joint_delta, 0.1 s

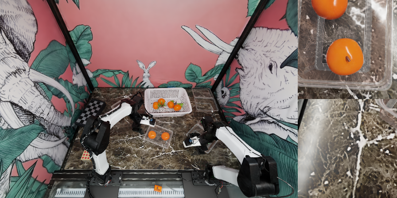R joints 4 70 42 -67 -31 -101, 151 -202 98, -11 52 -85, 97 23 1, 81. L joints -26 104 79 -60 28 82, 275 76 111, -15 -46 -88, -94 34 -1, 79. Camera -122 61 882, 64 -1 -77, 0 -100 1

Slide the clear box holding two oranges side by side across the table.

R498500498486504490499 L510533515488506541501
